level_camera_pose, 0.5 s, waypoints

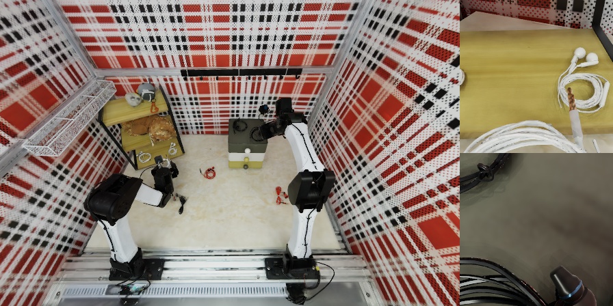R 159 550 586, -32 76 56, 88 1 48, 31. L -364 715 507, -37 22 90, 93 1 37, 66. Camera 794, -1 77 64, 100 1 0
R540638397468576556588501548031 L409679377463522590593501537066

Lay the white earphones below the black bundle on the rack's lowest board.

R539641399469577555587500549000 L406681376457523587590501544026
